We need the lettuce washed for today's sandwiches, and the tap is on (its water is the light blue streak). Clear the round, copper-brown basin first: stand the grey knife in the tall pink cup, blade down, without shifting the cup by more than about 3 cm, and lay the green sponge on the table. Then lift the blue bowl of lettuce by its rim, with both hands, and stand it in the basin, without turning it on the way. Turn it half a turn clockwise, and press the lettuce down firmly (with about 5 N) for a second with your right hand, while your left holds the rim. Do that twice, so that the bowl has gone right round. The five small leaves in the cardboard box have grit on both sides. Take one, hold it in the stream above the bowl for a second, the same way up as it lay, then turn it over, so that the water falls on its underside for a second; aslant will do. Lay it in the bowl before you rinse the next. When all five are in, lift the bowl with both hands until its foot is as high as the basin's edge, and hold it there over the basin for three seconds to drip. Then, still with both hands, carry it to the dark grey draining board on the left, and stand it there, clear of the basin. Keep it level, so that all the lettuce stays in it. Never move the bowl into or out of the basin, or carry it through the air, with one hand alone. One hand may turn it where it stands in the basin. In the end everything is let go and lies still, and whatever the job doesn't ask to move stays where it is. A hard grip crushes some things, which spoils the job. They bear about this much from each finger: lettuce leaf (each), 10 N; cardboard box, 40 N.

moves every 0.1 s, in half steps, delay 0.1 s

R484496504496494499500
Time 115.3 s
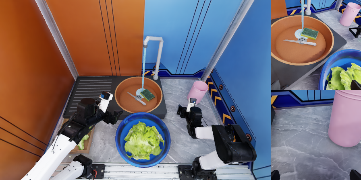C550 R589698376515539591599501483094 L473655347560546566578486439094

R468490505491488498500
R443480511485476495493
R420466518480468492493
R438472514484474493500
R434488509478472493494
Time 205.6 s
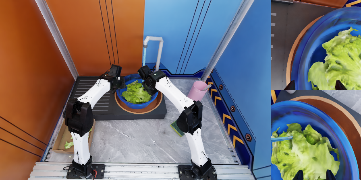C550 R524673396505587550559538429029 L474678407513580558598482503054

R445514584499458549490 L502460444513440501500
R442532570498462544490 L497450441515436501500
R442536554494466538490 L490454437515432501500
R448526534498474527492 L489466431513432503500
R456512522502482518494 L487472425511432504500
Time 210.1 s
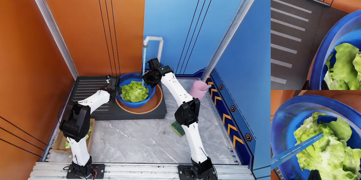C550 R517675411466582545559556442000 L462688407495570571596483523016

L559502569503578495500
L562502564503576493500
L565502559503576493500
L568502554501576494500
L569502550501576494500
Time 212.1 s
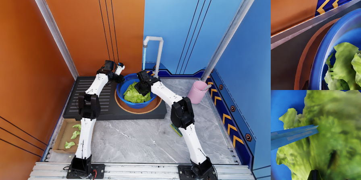C550 R505695410471582549562555444000 L477689434551571549580483442016

R503514497 L514500497499504494500
R503520495 L510502498
R505524495 L506502499
R506528492 L504502499
R508528490495500497500 L504502499
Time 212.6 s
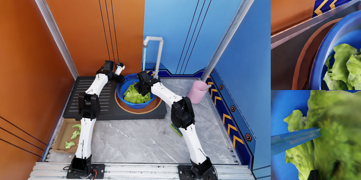C550 R504695412470580552560558446000 L477688434553570548578481441016

R510528488493500495500 L504502499
R509526486493500495500
R509526484492500494500
R509526484492500494500
R511526485490500494500
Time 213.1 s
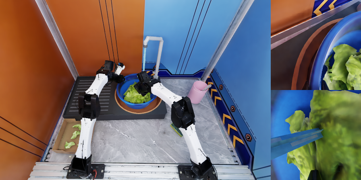C550 R504695412469579553560559446000 L478688434554569548578480441016

R509526486490500494500
R509526486490500494500
R509524486490500494500
R509524486493500495500
R508522488493500495500
R508520488493500495500
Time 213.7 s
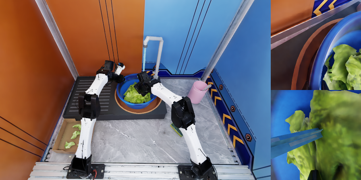C550 R504696412469579553560559446000 L478688434554569548578480441016

R506520490493500495500
R506520490493500495500
R506518490493500495500
R504518491493500495500
R504518491493500495500
R505518493493500497500 L496502501
R503518493 L496502501
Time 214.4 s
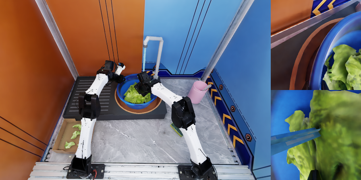C550 R504696411470580552560558446000 L478688434554569547578480440016

R503516493 L494502501
R503516493 L494502501
R501516494 L496502501
R503516493 L496502501
R501516494 L496502501
R503516495 L496502501
R503516495 L496502501
R503516495 L496502501
R501516494 L496502501
R501516494 L496502501
R501516494 L496502501
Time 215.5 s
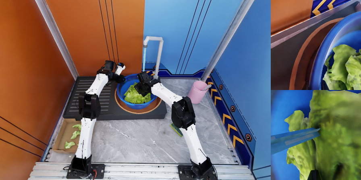C550 R504696411470580552560558446000 L478688434554569547578480440016

R501516496 L496502501
R501516496 L496502501
R501516496 L496502501
R501516496
R501516496
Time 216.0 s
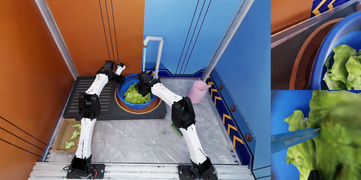C550 R504696411470580552561558445000 L478688434554569547578480440016

R501520496
R501526496
R501526496
R501526496
R501526496
R501524496
R501526496
R501526496
R501524496
R501524496
R501524496
R501524496
R499524496
R499526496
R499524496
R501526496
R501524496
R501524496
R501524496
R501526496
R501524496
R501526496
R501524496
R501524496
R501524496
R498496500 L500500500500500500490
R494466508
R492452510 L500500500500500500504
R497426503
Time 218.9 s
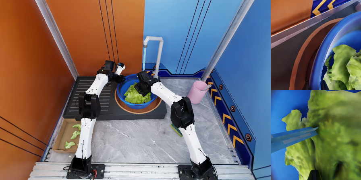C550 R505696411472583548562554443000 L478688434554569547578480440016

R501400494507500505500
R503374493514500509500
R495370507522500514500
R494350510529500518500
R490352519533500519500
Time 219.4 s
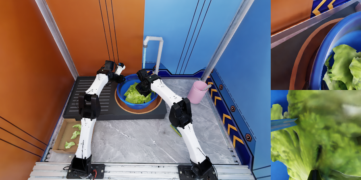C550 R509695404479590537566541437000 L478688434554569547578480440016

R485354526535500521500
R476358540540500524500
R472362547543500525500
R469360552545500527500
R467360555547500528500
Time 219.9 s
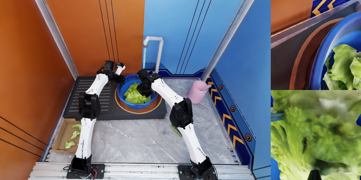C550 R511693400482593532567536435000 L478688434554569547578480440016

R469366554545500527500
R482360537540500524500
R494370518533498519500
R500410508522498514500
R526448504523494511505 L500500500500500500540
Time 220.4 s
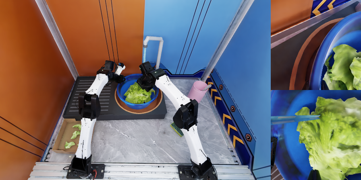C550 R510673402473584546563552442000 L478688434554569547578480440016

R550484503525490509505 L500500500500500500540
R571498507531486511505 L504496501502502498524
R543478529536488514505 L509490504505504495500
R534470542545484519517 L510488506505504495500
R532476542551480519517 L510488506505504495500
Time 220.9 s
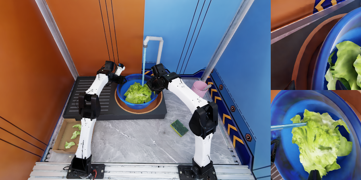C550 R525670397471581551564556447004 L477690433551572546579480442054

R541496528547478518510 L510488506505504495500
R554492531553478519518 L508486506505504495500
R556482539562476519518 L508486506505502497500
R540478534559476517510 L505486505505502497500
R535480535561474517518 L488464492
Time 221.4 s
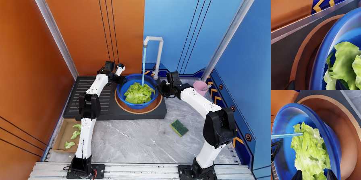C550 R539676396462569562563568462034 L478690433553571546578479441054

R534482533563472517517 L470444478
R527484529556474514509 L469442470
R523482528554476512500 L453428453503500503500
R510474526554476510500 L441418439
R511484520550478511500 L437418430503502503500
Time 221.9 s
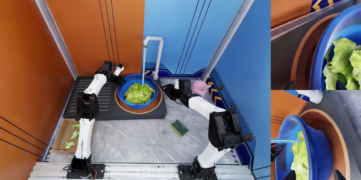C550 R549679398452552571561578483051 L475688430554571545578478441054

R504488516539482508500 L438432426505504505500
R497486515530486506500 L440452423503504505500
R489488513523488503500 L439476413499506506500
R488498511517490502500 L458478440503504505500
R490504508515492503500 L458474442505504505500
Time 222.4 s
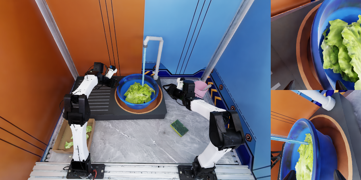C550 R551677399447541574559581498051 L463683416553574542578478441054

R492506508513494503500 L455474436507506505500
R494506508511496502500 L448478422505506505500
R496498509511498502500 L456470440507504505500
R498488509511498502500 L458472442507504505500
R499484506508500500500 L458478434506504507500
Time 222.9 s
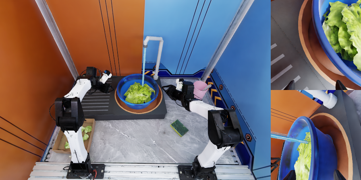C550 R550679400444538574558582502051 L454683406552575541578480440054

R501490504 L451490417503504505500
L459484435503504505500
L459484435505504505500
L459490429503504505500
L451500411501504506500
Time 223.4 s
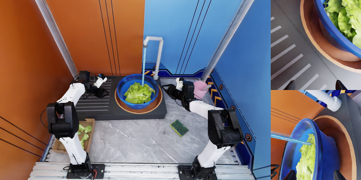C550 R550677400444536575558582504051 L446684395550576542577482439054

L462492431501502506500
L464492430503504505500
L464498424501504506500
L457506409499504506500
L463498428
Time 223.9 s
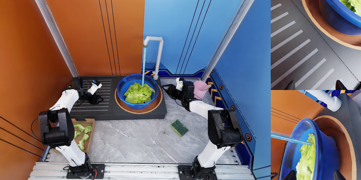C550 R550677400444536575558582504051 L438686383547577542578485439054

L467500427501502506500
L468504421499502506500
L459512407497502507500
L469504427
L473506424499502504500
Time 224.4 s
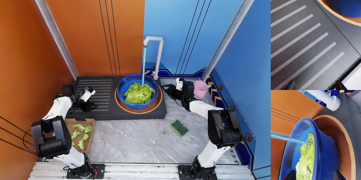C550 R550678400444536574558582504051 L428687372543579544580489441054

L473512418497502505500
L464516404497500507500
R500496500 L473508424
R500496500 L477510423497500505500
R500496502 L476514419495500505500
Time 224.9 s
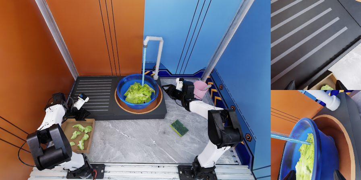C550 R550678400444537574558582503051 L420689361539580546581493442054

R500496500 L468522403493498506500
R500496502 L480514420495500505500
R500496500 L482516422495500505500
L480518418495498505500
R500496500 L470524404493494506500
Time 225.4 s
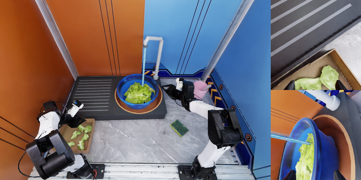C550 R550678400444537574558582503051 L412692350533581548584497446054

L482518422493498504500
L489516425493500504500
L492518426493500504500
L490520420490498502500
L494518428490498502500
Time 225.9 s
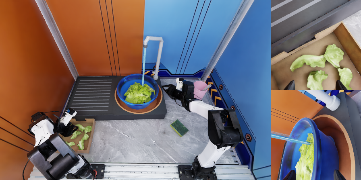C550 R550678400444537574558582503051 L403695338527583550587501451054

L503514440490502500500
L509514447490502500500
L511512450491502498500
L514512454491502498500
L517512455491502498500
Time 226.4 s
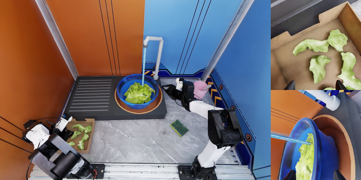C550 R550678400444537574558582503051 L398696332523584550588504453054

L517510459491502496500
L517510459491500496500
L518510461491500496500
L521510467490500494500
L526508470490500494500
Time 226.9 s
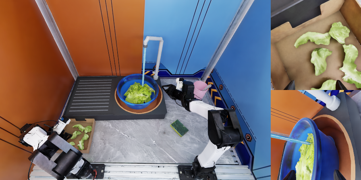C550 R550678400444537574558582503051 L396697328521584550588506454054

L529508473490500492500
L529508473490500492500
L527508475492500492500
L527508475492500492500
L524504478492500494500
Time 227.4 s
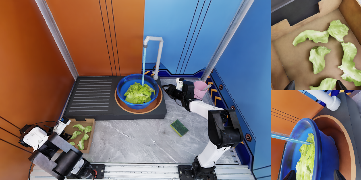C550 R550678400444536574558582504051 L397697327522585549588504453054

L517502486495500495500
L508500492
L503502497
hold
hold
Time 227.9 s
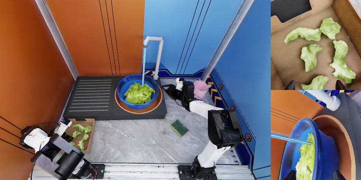C550 R550678400444536574558582504051 L400698325524585546588501453054

hold
L501526514
L502550528
L501566539500498502500
L494562544501496504500
L483548543504492507500
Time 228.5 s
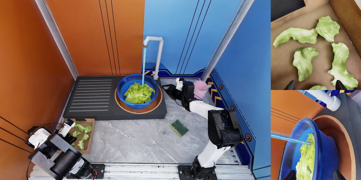C550 R550678400444536574558582504051 L403705326527586544588497452054

L477530536506492509500
L480524531506494507500
L486522528505496505500
L492524526
L495520522
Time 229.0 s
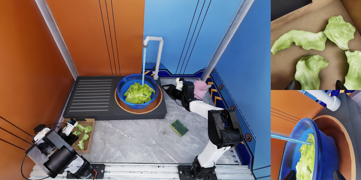C550 R550678400444536574558582504051 L402712331524586545588500453054

L493516522
L494516520
L496518519
L498518519
L496512517
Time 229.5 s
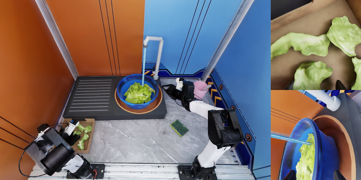C550 R550678400444536574558582504051 L402715333524586546588500453054

L493508516
L492504512
L494504510
L496502509
L497504507
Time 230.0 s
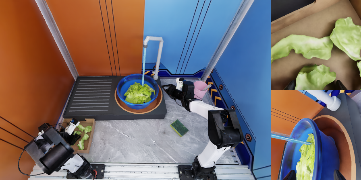C550 R550678400444536574558582504051 L402716334523586546589501454054

L497502507
L497502505
hold
hold
hold
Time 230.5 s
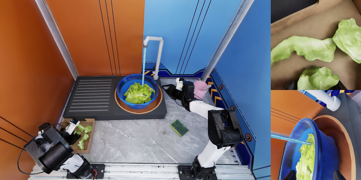C550 R550678400444536574558582504051 L402717335523585547589501454054

hold
L500498500500500500476
L500498500500500500476
L500498500500500502487
hold
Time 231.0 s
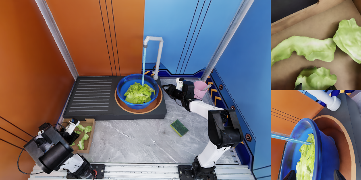C550 R550678400444536574558582504051 L402717335523586547589501454032

hold
hold
L497472495
L495444489
L497414488
L499396494500502500500
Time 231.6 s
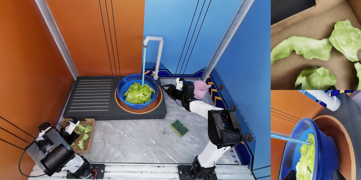C550 R550678400444536574558582504051 L402713334522586547589501455032

L527414510497506495500
L554438523493510489500
L575458534493510485500
L553470525493504489500
L542466532496500493500
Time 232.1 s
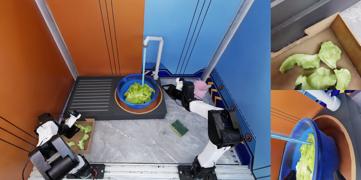C550 R550678400444536574558582504051 L409700339527585544585500448032

L542462542499500494500
L554458556499502494500
L541464546
L539466547499498494500
L544470548498498492500
